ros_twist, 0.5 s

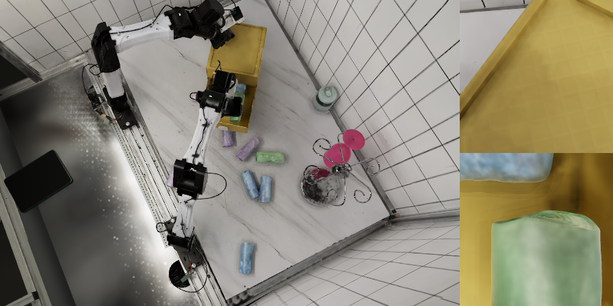R 392 36 144, 44 -1 -90, 74 -56 37, 32. L 486 264 236, 68 -6 -73, -9 -100 0, 0. Camera 163 -364 1391, 10 20 -97, 89 -45 0

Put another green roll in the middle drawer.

right_twist: {linear: {x: 0.000, y: -0.005, z: -0.012}, angular: {x: 0.00, y: -0.01, z: 0.00}}
right_gripper: {position: 0.014}
left_twist: {linear: {x: 0.000, y: 0.000, z: 0.000}, angular: {x: 0.00, y: 0.00, z: 0.00}}
left_gripper: {position: 0.000}
